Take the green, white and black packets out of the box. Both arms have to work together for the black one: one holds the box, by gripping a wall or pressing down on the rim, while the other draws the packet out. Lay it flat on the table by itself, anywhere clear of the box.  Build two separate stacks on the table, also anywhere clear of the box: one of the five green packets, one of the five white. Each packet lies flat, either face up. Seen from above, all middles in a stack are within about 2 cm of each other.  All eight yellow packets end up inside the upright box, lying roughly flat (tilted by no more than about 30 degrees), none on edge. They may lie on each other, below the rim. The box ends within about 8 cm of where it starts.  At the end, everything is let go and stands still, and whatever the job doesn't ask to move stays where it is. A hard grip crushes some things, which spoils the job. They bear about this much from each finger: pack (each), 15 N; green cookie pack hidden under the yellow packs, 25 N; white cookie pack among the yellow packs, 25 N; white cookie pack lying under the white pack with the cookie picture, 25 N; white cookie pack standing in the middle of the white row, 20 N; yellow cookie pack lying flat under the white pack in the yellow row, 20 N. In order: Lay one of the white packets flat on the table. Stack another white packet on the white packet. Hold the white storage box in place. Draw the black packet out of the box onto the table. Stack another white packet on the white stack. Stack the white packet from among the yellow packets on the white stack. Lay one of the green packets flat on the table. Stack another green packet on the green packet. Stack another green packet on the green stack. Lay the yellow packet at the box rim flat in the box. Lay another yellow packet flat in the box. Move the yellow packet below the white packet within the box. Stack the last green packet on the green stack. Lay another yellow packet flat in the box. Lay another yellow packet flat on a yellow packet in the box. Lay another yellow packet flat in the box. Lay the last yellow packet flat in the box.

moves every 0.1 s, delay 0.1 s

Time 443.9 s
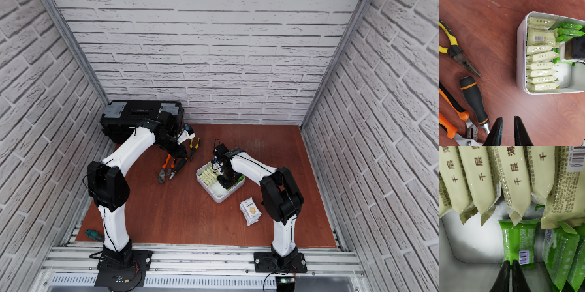C552 R510714358497600506577498564002 L460688382543589511564478426016

R493478502503499505500
R493479503504499505500
R494485502503499504500
R496493501
R498500500
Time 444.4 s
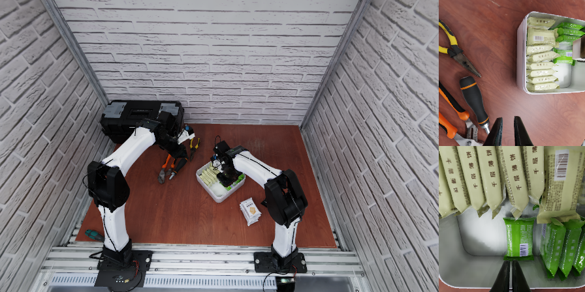C552 R509708359493599510577499564002 L460688382543589511564478426016

R499503500
R500503500
R500503500
R500503501
R500503500
R500503500
R500503500
R500503500
R500503501
R500503500
R500502501
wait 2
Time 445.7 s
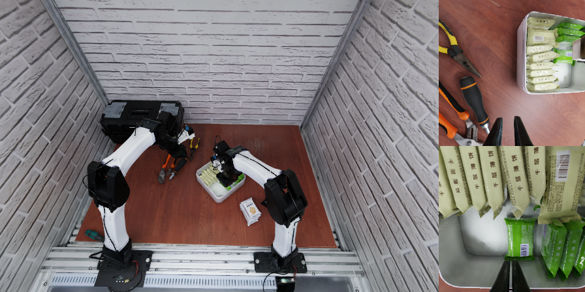C552 R509709358493599509576500564002 L460688382543589511564478426016

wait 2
R500500501501500500540
R500500501501500500540
R500500501500500500531
R500500500500500500510
R500500500500500500506
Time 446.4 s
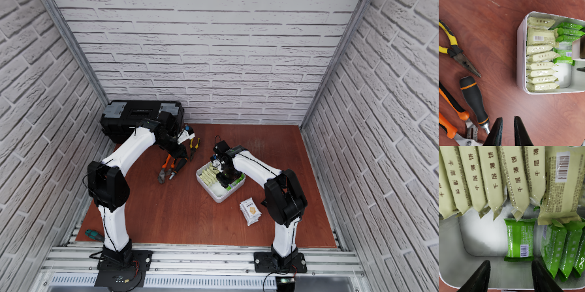C552 R509709359493599509576500564049 L460688382543589511564478426016

hold
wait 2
R505509504503501496500
R509517508507501492500
R509529507506501492500
R508538503503501493500
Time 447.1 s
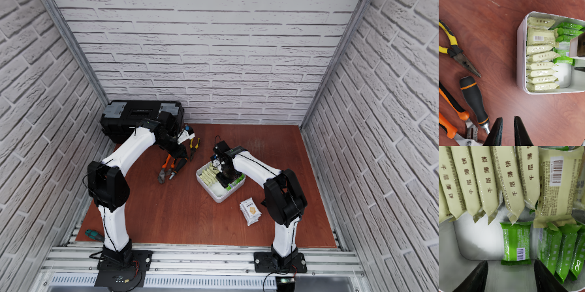C552 R510711360496599513577495564050 L460688382543589511564478426016

R503534503502500496500
R500527504
R498515504
R499508502
R500505500
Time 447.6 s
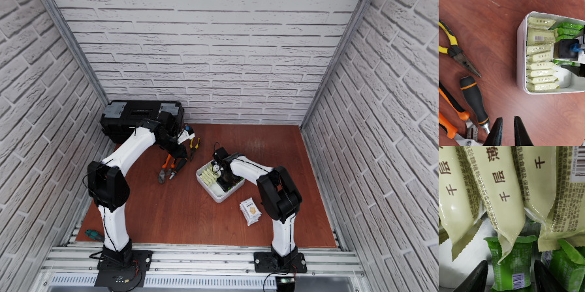C552 R510720362498599514577492564050 L460688382543589511564478426016

R502505497
R503505496
R503505496
R502504496
R502502498
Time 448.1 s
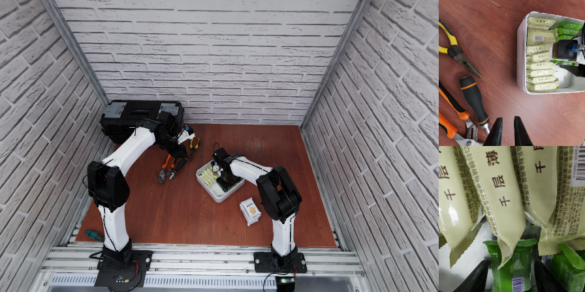C552 R511721362499599515576491564050 L460688382543589511564478426016

R501501499
hold
R500501499500501500495
R500501499500501500495
R500501499499501500495
